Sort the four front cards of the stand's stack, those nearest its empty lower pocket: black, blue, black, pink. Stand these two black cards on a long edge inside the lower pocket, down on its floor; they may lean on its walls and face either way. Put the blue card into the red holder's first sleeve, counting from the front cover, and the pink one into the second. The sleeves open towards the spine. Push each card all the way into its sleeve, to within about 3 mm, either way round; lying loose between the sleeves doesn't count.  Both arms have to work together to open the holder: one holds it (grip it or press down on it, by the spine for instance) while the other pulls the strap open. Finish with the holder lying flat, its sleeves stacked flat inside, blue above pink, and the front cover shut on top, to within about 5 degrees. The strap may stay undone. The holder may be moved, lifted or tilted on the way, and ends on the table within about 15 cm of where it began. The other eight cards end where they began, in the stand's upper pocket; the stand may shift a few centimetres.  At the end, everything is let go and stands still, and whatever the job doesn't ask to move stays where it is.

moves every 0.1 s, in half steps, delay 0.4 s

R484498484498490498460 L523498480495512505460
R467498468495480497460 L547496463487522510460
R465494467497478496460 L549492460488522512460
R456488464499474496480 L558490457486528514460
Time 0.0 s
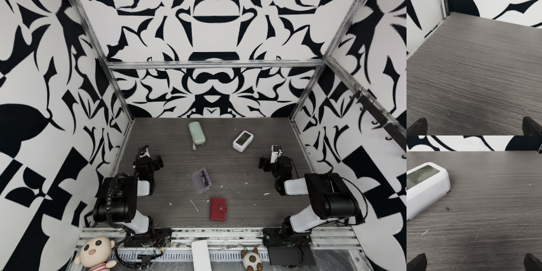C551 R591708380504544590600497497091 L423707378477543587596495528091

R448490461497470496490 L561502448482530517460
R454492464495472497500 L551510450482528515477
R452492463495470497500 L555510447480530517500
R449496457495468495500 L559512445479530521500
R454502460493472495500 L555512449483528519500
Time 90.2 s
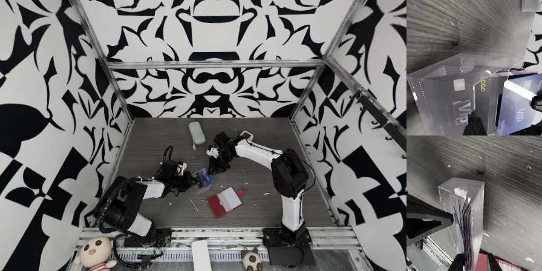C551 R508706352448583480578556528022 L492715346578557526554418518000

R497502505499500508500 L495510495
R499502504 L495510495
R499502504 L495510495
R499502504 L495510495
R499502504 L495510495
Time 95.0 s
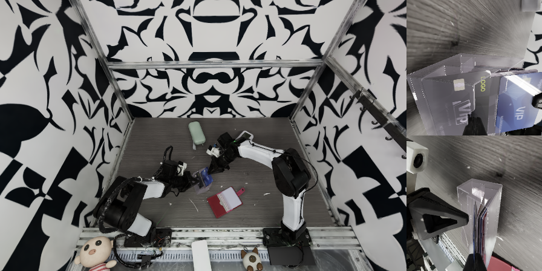C551 R505704352436573477569568525000 L492715346578557526554418517000

R502506500508502471500 L495510495
R501512496504502473500 L495510495
R500514498502502473500 L495510495
R502518498499504482500 L495510495
R501518496496502488500 L495510495
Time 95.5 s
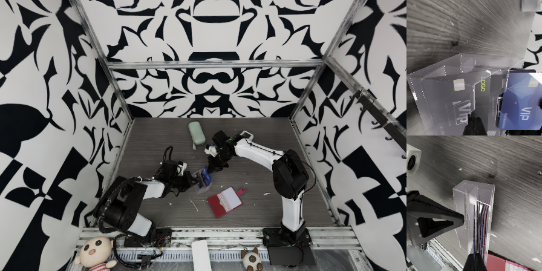C551 R505702352450585483579553531000 L492715346578557526554418517000

R501516496495502495500 L495510495
R497514494 L495510495
R495512495 L495510495
R493512497 L495510495
R496512499 L495510495
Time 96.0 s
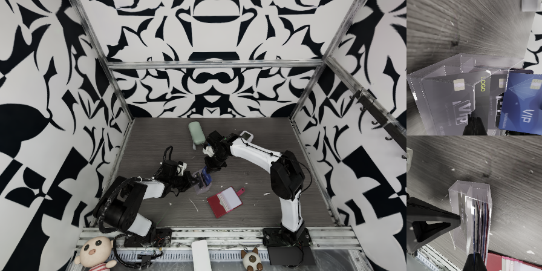C551 R504702352459590487584543533000 L492715346578557526554418517000

R493512497 L495510495
R495514497 L493510495
R495514497 L495510495
R495512497 L495510495
R497508496 L495510495
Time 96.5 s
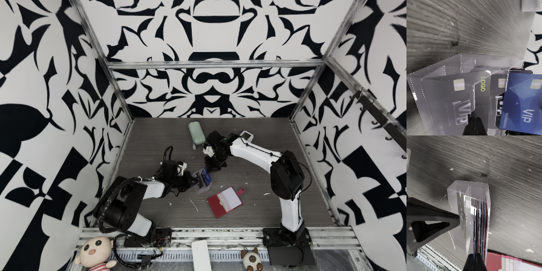C551 R504702352460591487585542532000 L492715346578557526554418517000

R498504498 L493510495
L495510495
L495510495
L495510495
R502484502 L502488500
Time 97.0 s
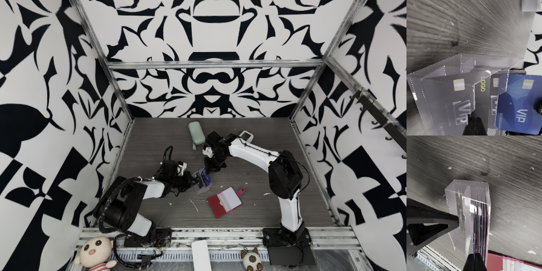C551 R504703352461591486585542531000 L492715346578557526554418517000

R506466501 L509466507
R506444501 L509438507
R506430499 L507412509
R506418499 L512416512506500497500
R508412497 L516428516511502492500
R507434495 L518450515511504492500
R509460493 L521454517513504490500
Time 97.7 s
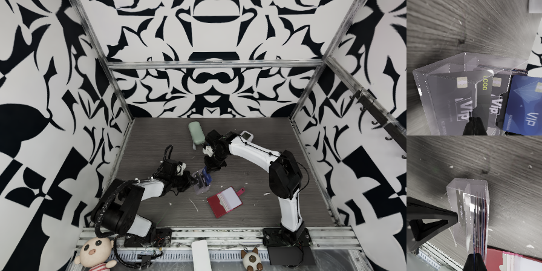C551 R504700352462591485586541531000 L490714345575561525557421523000

R509474493495498507500 L515444520529512494500
R505468495494498515500 L507438521544520498500
R501462496493496523500 L498438516553528502500
R497458492492496529500 L494442511557530506500
R497464482493494531500 L494450503556532508500
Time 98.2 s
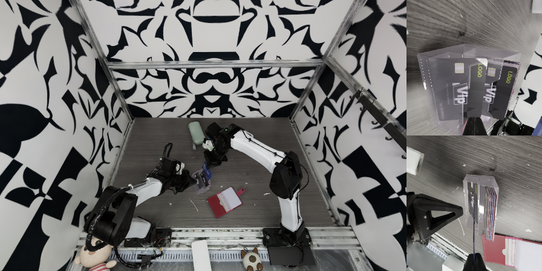C551 R505690352462591485586540531000 L489711343573564523559424527000

R496468474493494535500 L497454494556532508500
R494466475496494539500 L502460486554532510500
R489464479498494541500 L503466481554532512500
R485464484500494542500 L507466481554532512540
R485468484500494542500 L512466482554532512540
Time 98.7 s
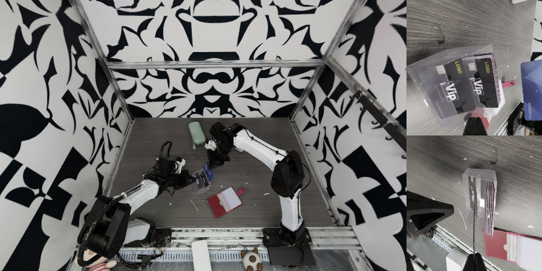C551 R507690351457588478583548528000 L488705343574562527565424498000

R487470484500494542500 L515468482554532512540
R488468486500494542500 L515466482554532510540
R486466486500494542500 L515466482554530510540
R486466486500492542500 L516466484554530510525
R487468484500492542500 L518466483554530510509
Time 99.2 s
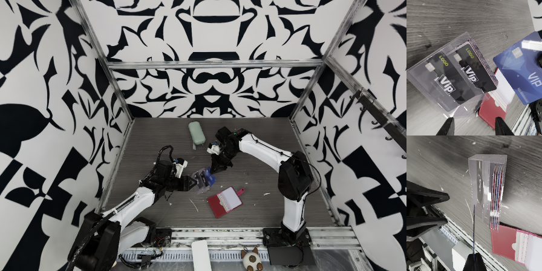C551 R508692346446579471576560525000 L487702338573561530568435467043

R489468483500492542500 L518466485554530510500
R491468483500494542500 L518468485554530510500
R492464485500494542500 L518468485554528510500
R491460491504496538500 L515470494543520506500
R489460492503496536500 L520472497541520504500
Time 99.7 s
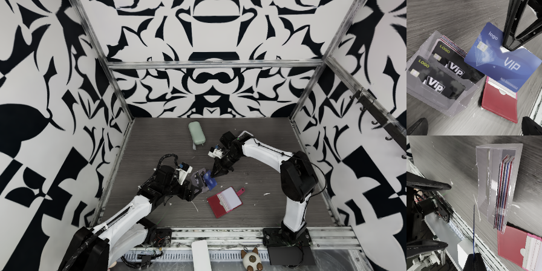C551 R509695342436569466566572521000 L489700333573560533565455439090

R490460489503496536500 L523474503539518504500
R492462489503494534500 L525474502539518502500
R495464491503496532500 L526470512540518500500
R495464491503496532500 L527468520542518498500
R496468488503496532500 L530468524542520496500
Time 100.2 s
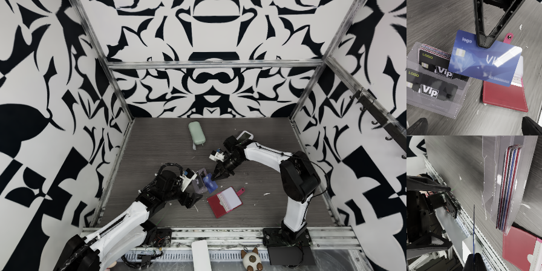C551 R509697340428559462556581518000 L490700329572560534557476422090

R497466490502496530500 L529466520538516494500
R493462495506496525500 L525462517531512489500
R494460499507496523500 L522454515524508486500
R494462499507498519500 L520456515520506487500
R496464499505498518500 L520456513518504485500
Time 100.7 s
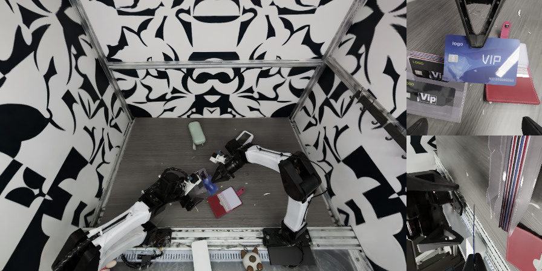C551 R509698338424551460549586516000 L492703329571561535549492413090

R496464499505498518500 L520456513516504485500
R498468498504498514500 L518460512514502488500
R498476498503498510500 L513468508511502490500
R500488498 L511478506507502493500
L507486505
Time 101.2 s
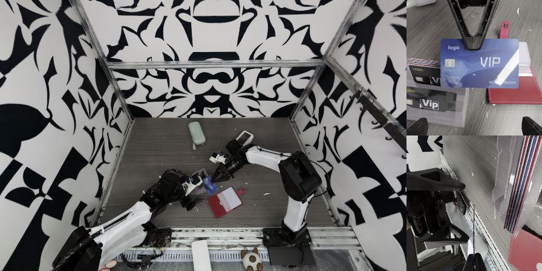C551 R509697338422547459544588517000 L493702329572559536547498412090

L505492503
R500504500 L502496500
R500504500
R500504500
R500504500
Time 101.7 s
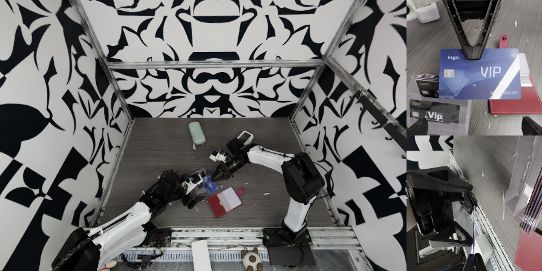C551 R508693337419543459539590519000 L495698331575553539546501411090

hold
hold
hold
hold
hold
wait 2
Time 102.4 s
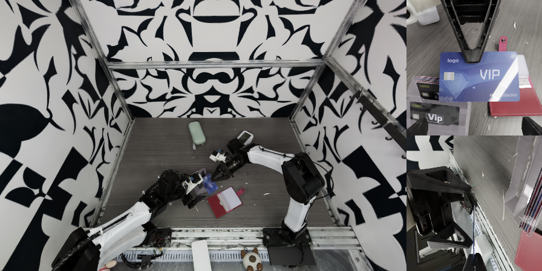C551 R508693337419543459539590519000 L495697331576552539545501411090

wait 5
L506500501
L512502502
L516504502
L517502508502500498500
L512494510
L506490513506496497500
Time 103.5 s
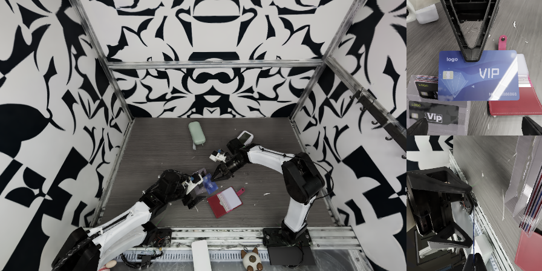C551 R508693337419543459539590519000 L495698330576553538545500411090

L506486511505496495500
L504488512506496497500
L503490510506496497500
L503492508504496497500
L501492508
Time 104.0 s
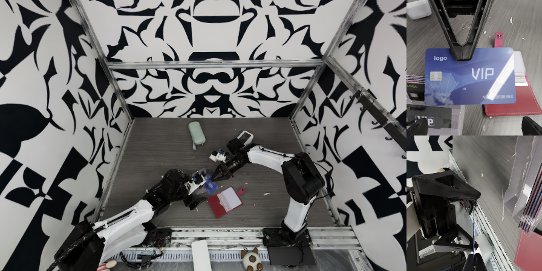C551 R509693337420543460539590519000 L497700330576555535543498410090

L501496506
L501498504
hold
hold
hold
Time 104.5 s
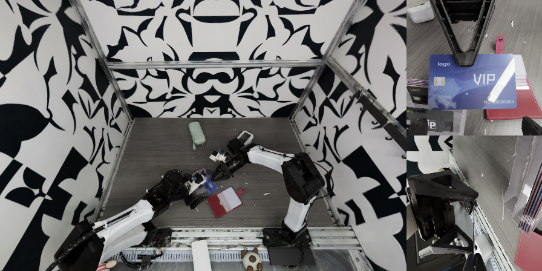C551 R509693337420543460539590519000 L498699330576554537544499410090

hold
L506498501
L511496504
L513492506
L515490508
L515490508
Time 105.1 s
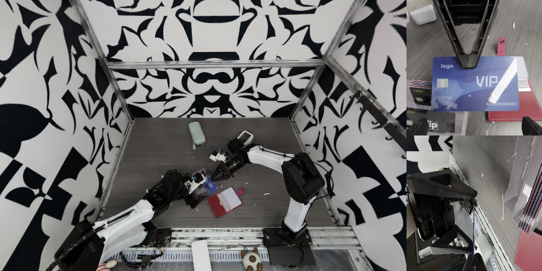C551 R509693337420543460539590519000 L498699331576553538545500411090

L515492508
L511494506
L505494505
L502496502
hold
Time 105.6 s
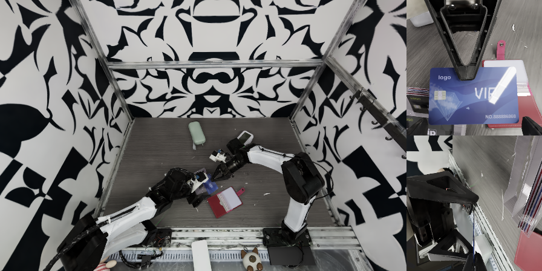C551 R509693337420543459539590519000 L501698332576554537544499410090

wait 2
L500498500502500498495
L500498500502500498495
L500500500500500498494
L500502500500500500494
L498502500500500500494
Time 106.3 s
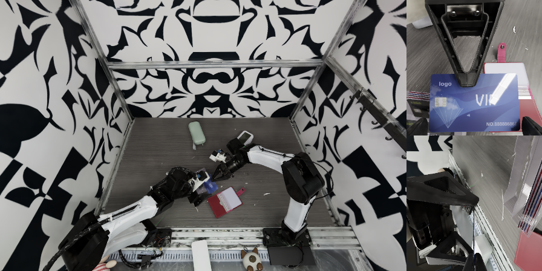C551 R509693337420544459539590519000 L502697333576554538545499411090

L498502500500500500495
L498502500500500500507
hold
hold
hold
